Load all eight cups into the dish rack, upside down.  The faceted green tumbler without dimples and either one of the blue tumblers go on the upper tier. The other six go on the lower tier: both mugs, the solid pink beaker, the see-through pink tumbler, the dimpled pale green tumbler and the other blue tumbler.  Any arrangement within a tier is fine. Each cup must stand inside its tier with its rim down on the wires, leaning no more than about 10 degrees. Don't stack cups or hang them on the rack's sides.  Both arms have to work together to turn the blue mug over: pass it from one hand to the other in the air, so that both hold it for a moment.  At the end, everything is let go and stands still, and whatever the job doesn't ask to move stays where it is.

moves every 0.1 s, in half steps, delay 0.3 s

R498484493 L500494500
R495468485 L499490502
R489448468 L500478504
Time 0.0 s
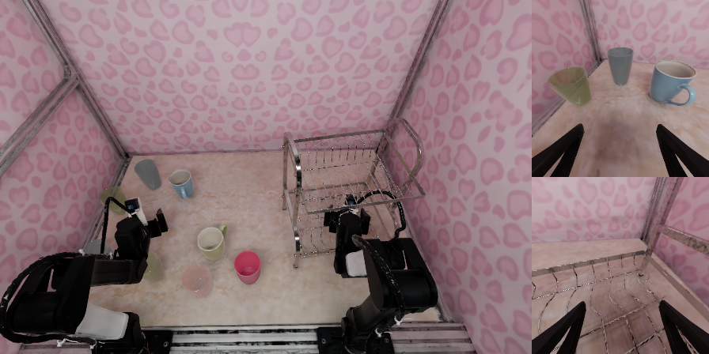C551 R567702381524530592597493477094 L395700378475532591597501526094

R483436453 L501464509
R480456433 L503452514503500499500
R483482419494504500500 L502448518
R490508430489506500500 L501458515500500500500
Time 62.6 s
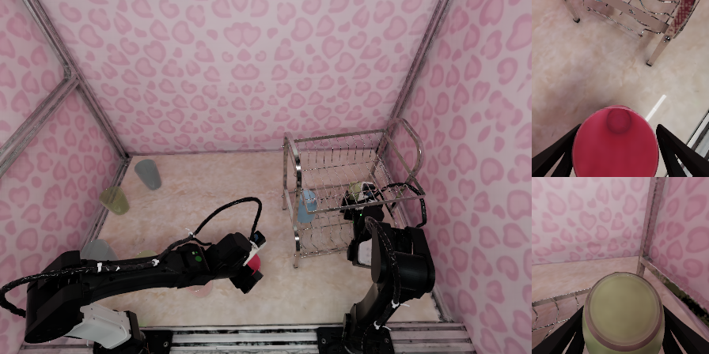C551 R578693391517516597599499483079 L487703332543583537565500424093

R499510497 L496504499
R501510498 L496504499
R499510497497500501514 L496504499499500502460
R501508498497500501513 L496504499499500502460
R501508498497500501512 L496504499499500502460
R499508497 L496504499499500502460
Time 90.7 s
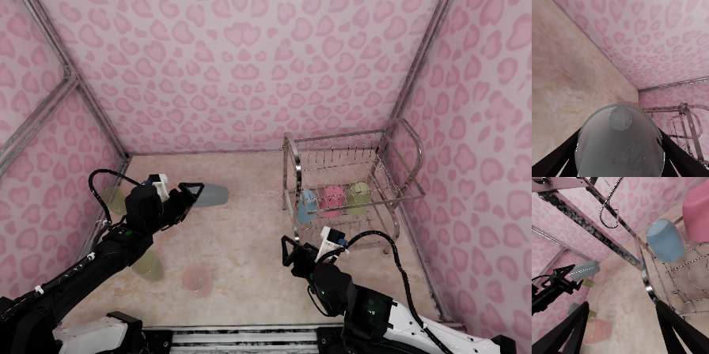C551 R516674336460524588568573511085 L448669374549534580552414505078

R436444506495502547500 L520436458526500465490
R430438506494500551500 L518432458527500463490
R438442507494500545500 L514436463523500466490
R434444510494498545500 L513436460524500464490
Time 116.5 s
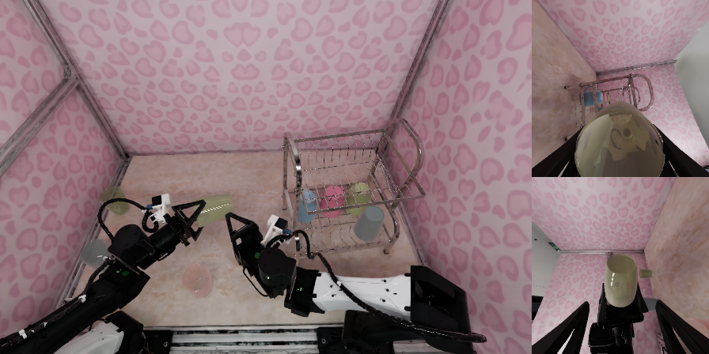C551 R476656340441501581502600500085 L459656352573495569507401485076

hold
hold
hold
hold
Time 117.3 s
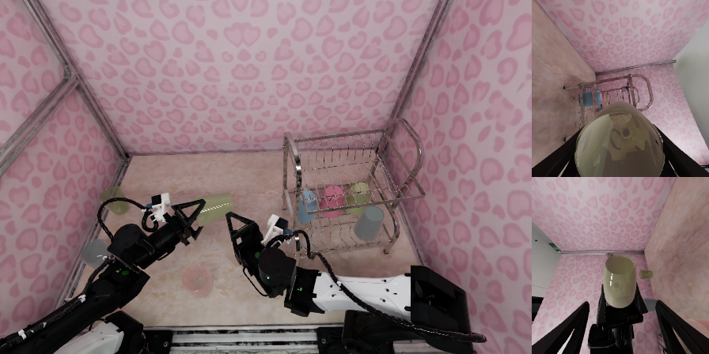C551 R477656340442501581502600500085 L459655352573494569507401485076

hold
hold
hold
hold
hold
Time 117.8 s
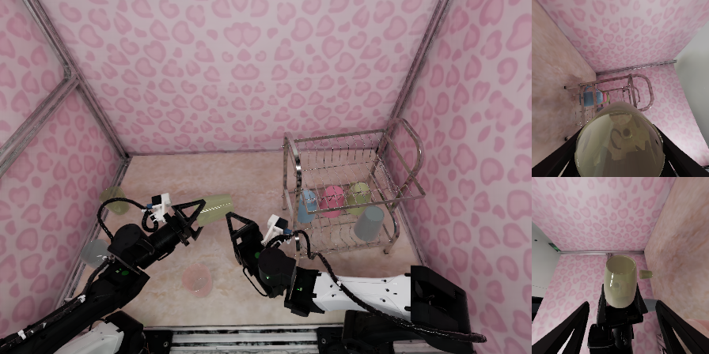C551 R477656340442502581502600499085 L459655352573495569507401485076

hold
R485498524499498504509
R470496546497496507509
R459496559497494507505
R463498537497490507500
R465494525501490509500
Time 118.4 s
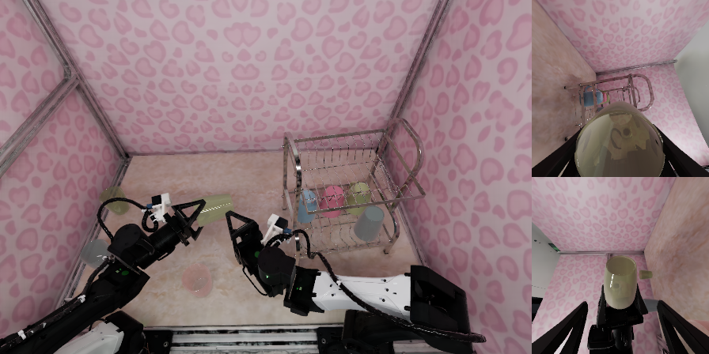C551 R476656344443502582502600499093 L459655352573495569507401485076

R467490520501490509500
R467492524502492507500
R472494524502494507500
R477492517502494505500
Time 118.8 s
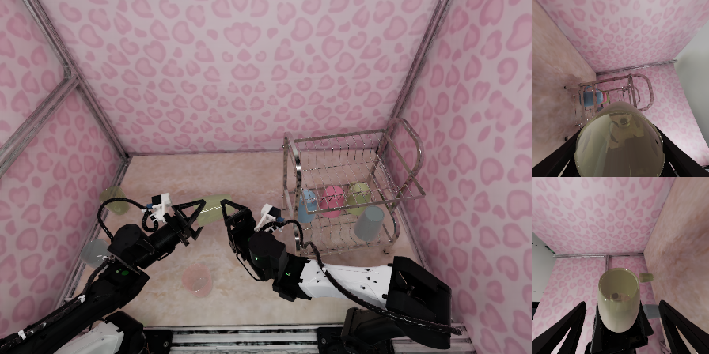C551 R472657350442503581501600497093 L459655352573495569507401485076

R478492513502496505500
R481492512502496505500
R480496514502496505500
R482498514502496505500
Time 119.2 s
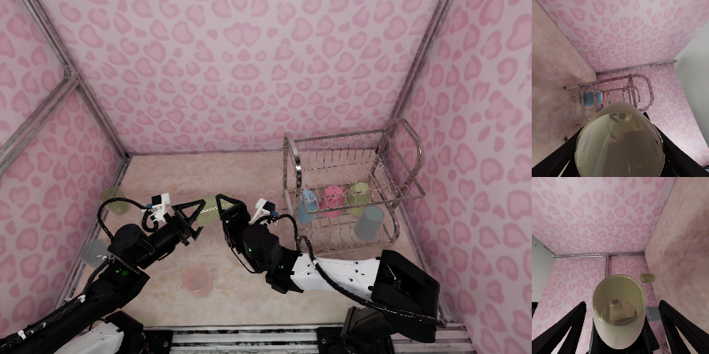C551 R468656354441503581501600496093 L459655352573495569507401485076

R484498513502496505500
R487494506502496505500
R490492503502496505500
R491494501502496505500
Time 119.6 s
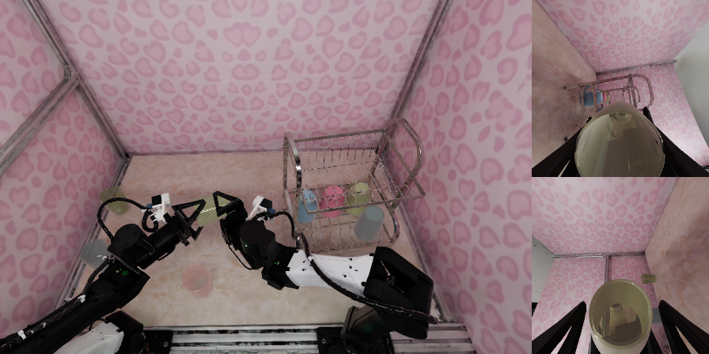C551 R466657356441504581501600496093 L459655352573495569507401485076

R491496501502496505500
R493496502502496505500
R493496502502498505500
R496496500
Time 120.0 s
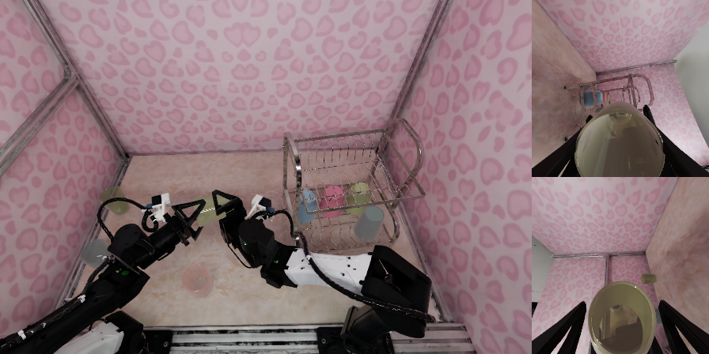C551 R466656356441503581501600496093 L459655352573495569507401485076

R496496499
R498496499
hold
hold
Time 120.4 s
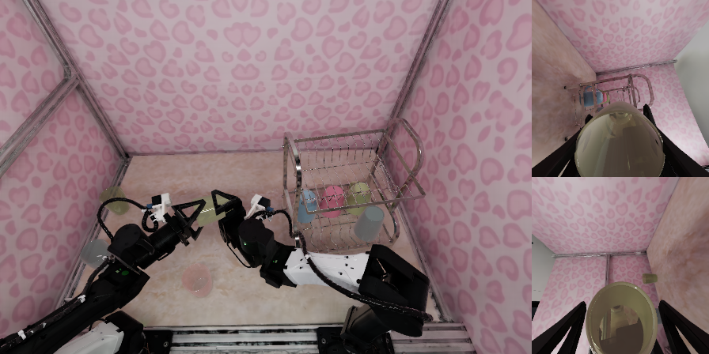C551 R465656357440502580499600497093 L459655352573495569507401485076

hold
hold
hold
hold
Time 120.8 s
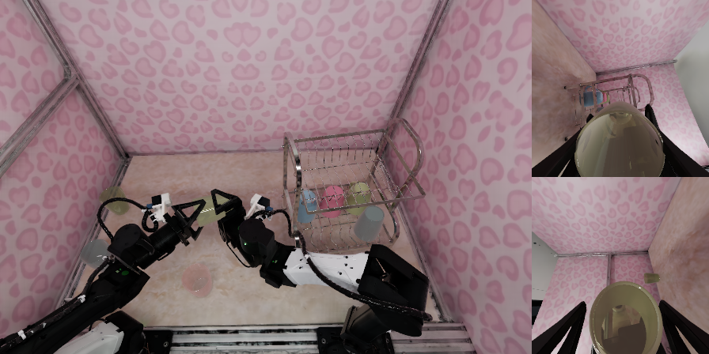C551 R465656357440501580498600498093 L459655352573495569507401485076

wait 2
R500504500500500500460
R500504500500500500460
R500502500500500500460
R501500498500500500460
R501500498500500500460
R500500500500500500460
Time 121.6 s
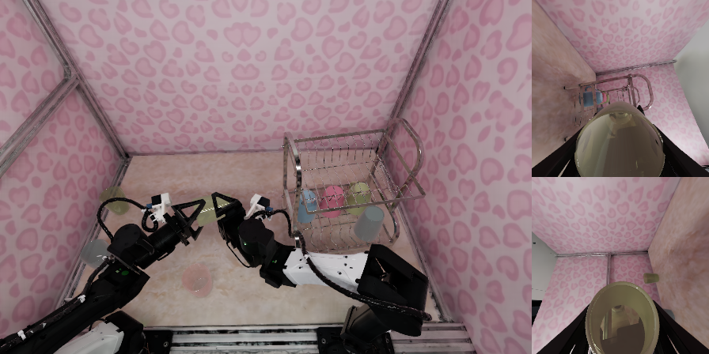C551 R465656357440501580498600497068 L459655352573494569507401485076

R502500501
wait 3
L500502500500500500518
L500502500500500500518
L500502500500500500517
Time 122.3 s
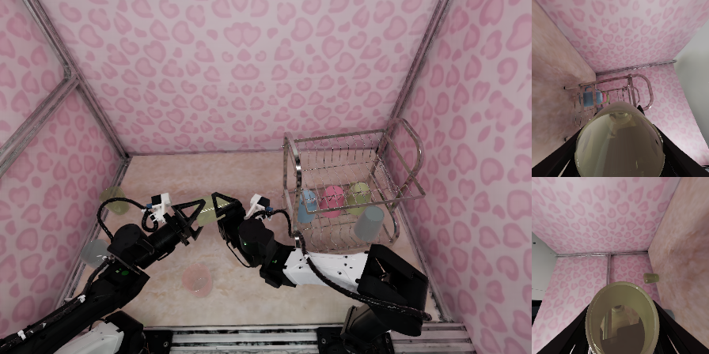C551 R465656357440501580498600497068 L459655352573494569507401485076

hold
hold
hold
hold
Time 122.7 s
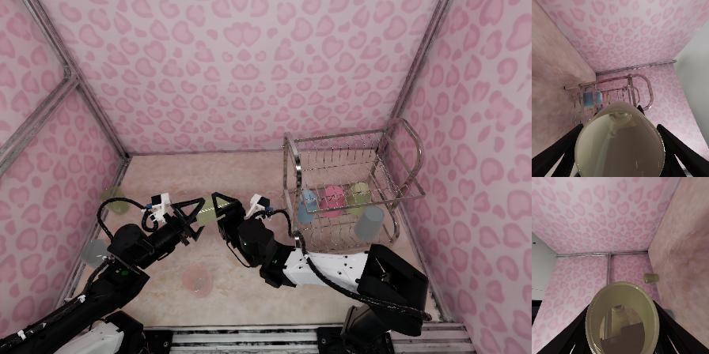C551 R465656357440501580498600497068 L459655352573494569507401485092

L489502489
L479502481
L458508463
L444526449493500502500
R508500496503498486490 L458546448491504518500
R512496490505498476490 L482562451488510532500
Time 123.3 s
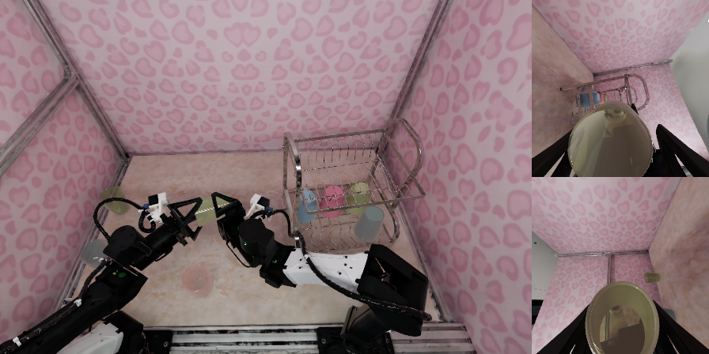C551 R465655356439500579497600498068 L457652351572491569506402482093

R522486481509494465490 L508574462489516547500
R528464472514490463490 L519592473483516558500
R534452461518484458490 L521586474488516562500
R538452456521482455490 L521580467492518561500
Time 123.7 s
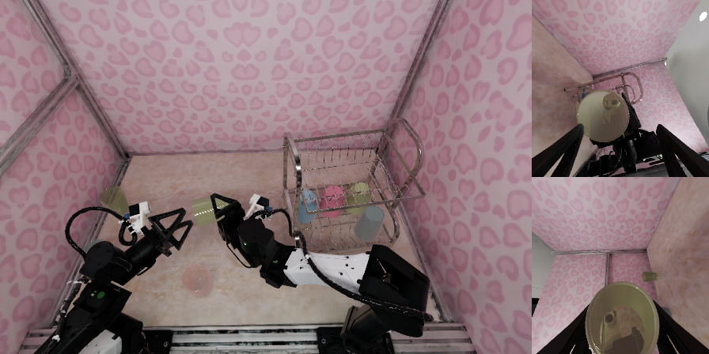C551 R465656356438503579503600498068 L450652342572491569510403477093

R544458452521480450490 L517582466494518562500
R547462449522478448490 L509584469493516564500
R557470445522478446490 L500584470493516564500
R562476442522476446490 L496582471493516564500
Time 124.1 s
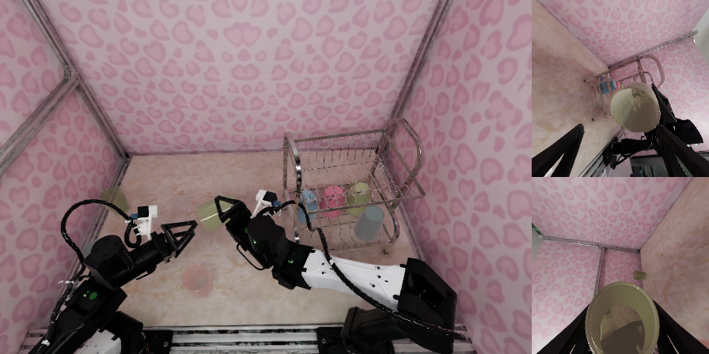C551 R472650350435510575524597508068 L454660337578513562535410475093

R569486441522478446490 L490578469494516562500
R573492442522478448490 L489576468493516559500
R556498453517482460490 L486566474492512548500
R559504456517484461490 L481562476493510547500
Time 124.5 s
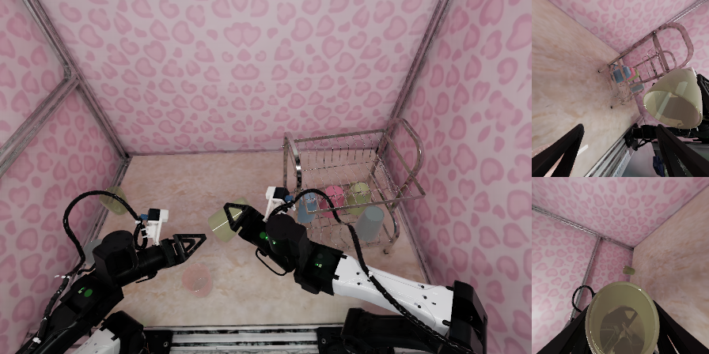C551 R480646342431517570542588520068 L455666334576531556554421471093

R562508455517486461490 L479560475493510547500
R566506456515486465490 L481554476495512543500
R571510458516488468490 L479552475495512543500
R574520462519490467490 L477554476493512542500
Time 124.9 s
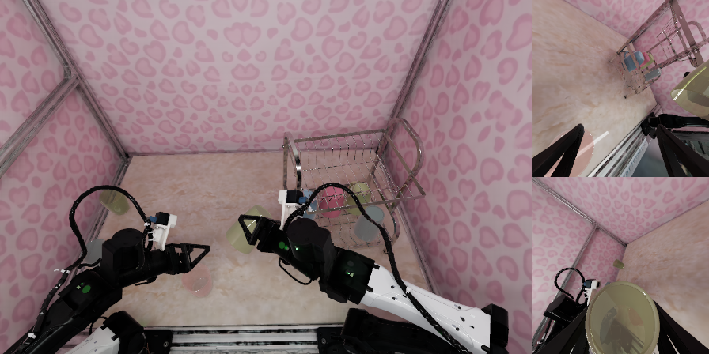C551 R491646335430525567557576531068 L455672330572547552567434466093

R581530462518492464490 L478552474492512544500
R555532474513494471490 L480544480493508536500
R554548486512498468490 L476544478493510536500
R557560496515502465490 L471546476494510538500
